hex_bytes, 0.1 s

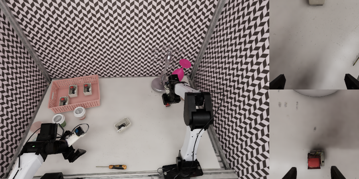R 227 826 592, -3 96 28, 99 -1 16, 52. L -282 771 283, 48 80 37, 61 0 -79, 87. Camera 874, 0 76 65, 100 0 0

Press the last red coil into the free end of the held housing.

7F780F853800800800727800800800800800800104
